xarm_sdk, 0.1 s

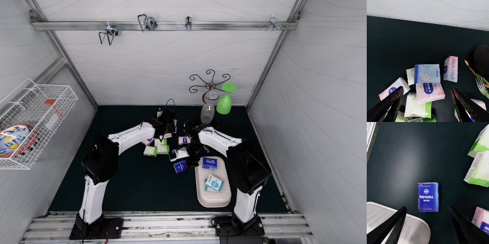R 277 -73 71, -16 38 -91, 95 32 -3, 79. L 486 52 103, 67 10 -74, 15 -99 0, 88. Camera -55 -60 793, 64 -1 -77, -2 -100 0
right.set_servo_cartesian([277.2, -73.3, 70.9, -178.0, -24.5, 108.1])
right.set_gripper_position(759)
left.set_servo_cartesian([485.7, 52.2, 103.0, -179.8, -42.6, 8.6])
left.set_gripper_position(841)

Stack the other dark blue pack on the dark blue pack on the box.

right.set_servo_cartesian([273.0, -62.4, 33.2, -178.8, -25.4, 109.9])
right.set_gripper_position(763)
left.set_servo_cartesian([485.6, 52.4, 102.8, -179.8, -42.6, 8.7])
left.set_gripper_position(848)
